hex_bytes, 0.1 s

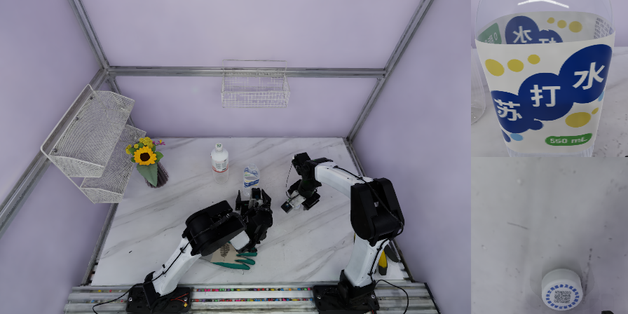R 274 838 452, 0 100 0, -62 0 79, 58. L 72 816 483, -8 11 99, 100 3 8, 93. Camera 882, 1 77 64, 100 -1 0

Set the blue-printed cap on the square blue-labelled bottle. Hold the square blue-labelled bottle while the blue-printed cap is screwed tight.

8057FE81B80080080061780480182280080C7F6000
